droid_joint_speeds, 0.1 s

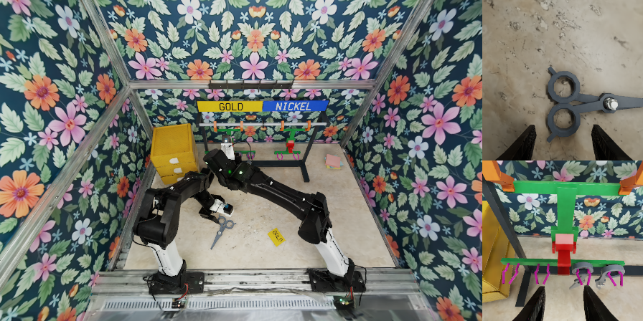R joints 58 128 128 -38 51 30, 417 109 274, 92 0 -39, 1 -100 2, 39. L joints -15 102 63 -58 29 104, 248 154 50, -23 -44 -87, -89 46 1, 52. Camera -117 68 886, 63 -1 -77, -1 -100 0

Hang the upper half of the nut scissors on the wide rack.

[-0.10, 0.20, 0.29, -0.06, -0.11, -0.02, 0.55, -0.01, 0.07, -0.11, 0.17, 0.00, -0.01, 0.40]
